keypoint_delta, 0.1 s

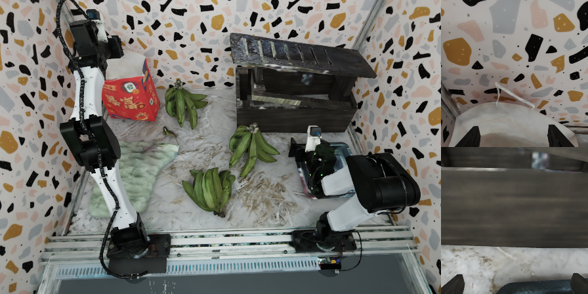R 327 752 542, 1 27 96, 100 -4 0, 93. L -390 499 791, -5 29 96, 100 -4 6, 58. Camera 851, 0 83 56, 100 0 0

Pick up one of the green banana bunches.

R500500500 L497495503505488504496483506
